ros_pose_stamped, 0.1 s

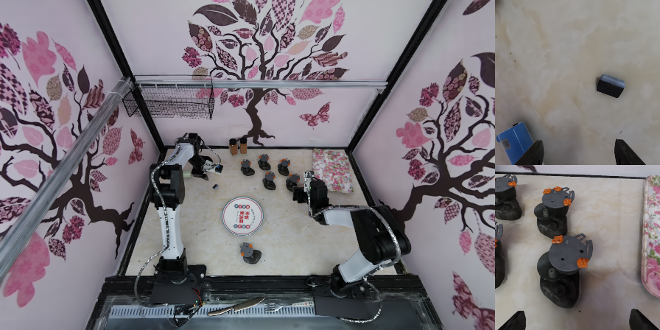R 401 -199 81, 83 16 -54, 18 -98 -2, 81. L 454 272 80, 15 -28 -95, -95 21 -21, 56. Camera -145 37 903, 63 4 -78, 7 -100 1
right_pose: {position: {x: 0.4009, y: -0.1993, z: 0.0809}, orientation: {x: -0.873, y: -0.075, z: -0.479, w: 0.050}}
right_gripper: {position: 0.0808}
left_pose: {position: {x: 0.4541, y: 0.2723, z: 0.0798}, orientation: {x: 0.608, y: -0.778, z: 0.159, w: 0.029}}
left_gripper: {position: 0.0560}

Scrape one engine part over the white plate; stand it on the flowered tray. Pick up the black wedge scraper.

right_pose: {position: {x: 0.4061, y: -0.1862, z: 0.0790}, orientation: {x: -0.878, y: -0.095, z: -0.467, w: 0.052}}
right_gripper: {position: 0.0800}
left_pose: {position: {x: 0.4381, y: 0.2679, z: 0.0720}, orientation: {x: 0.553, y: -0.826, z: 0.084, w: 0.066}}
left_gripper: {position: 0.0551}
